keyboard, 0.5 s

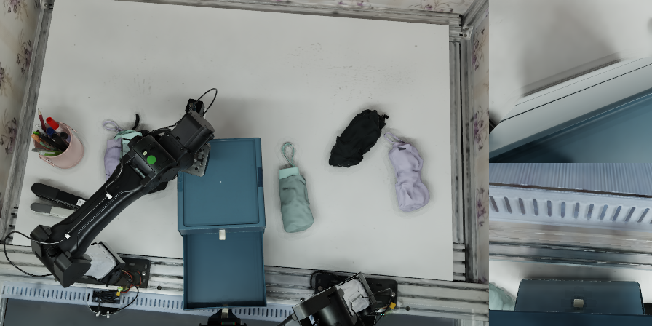R -42 1350 7, 2 82 57, -100 3 -1, 13. L -106 1219 349, 22 92 34, 95 -12 -29, 3. Camera 1455, 0 97 26, 100 0 0

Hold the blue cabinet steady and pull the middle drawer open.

R> d3 r11 s12 z27 L> r23 x1
